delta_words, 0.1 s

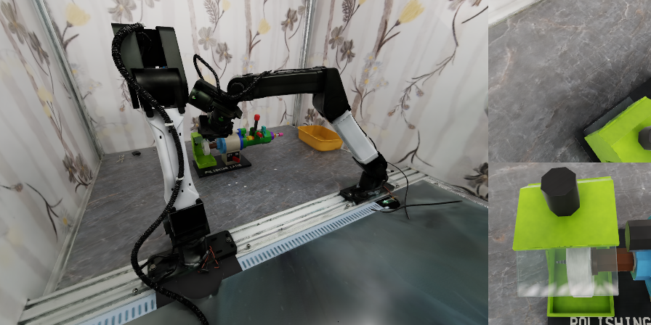R -122 251 659, -40 66 64, 90 14 42, 37. L -266 171 727, 19 71 68, 98 -7 -20, 35. Camera 430, 0 48 88, 100 0 0

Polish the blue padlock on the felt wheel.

R right 3 up 18 away 14 cw 1 tipleft 3 close 37 L right 0 open 1
